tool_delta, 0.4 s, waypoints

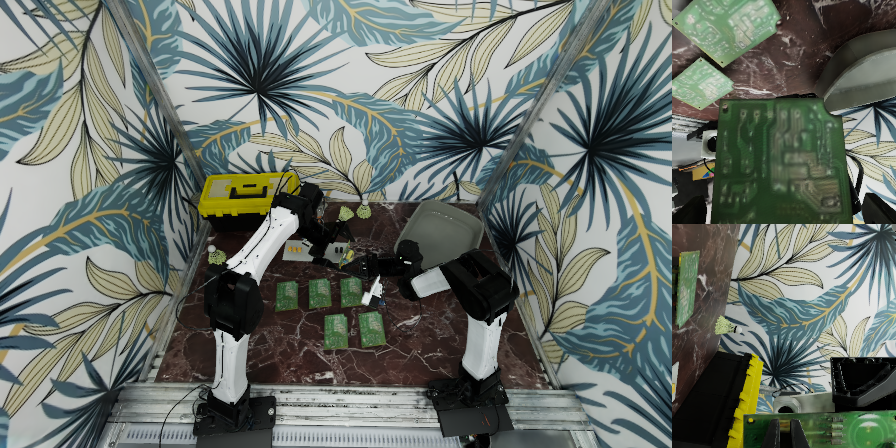R 36 722 415, -100 -2 -7, 4 -95 -30, 7. L 32 670 435, 72 68 -14, 42 -26 87, 90. Camera 887, 1 78 63, 100 -1 0

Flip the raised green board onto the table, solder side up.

R499500500500499500493 L501499501500500500441
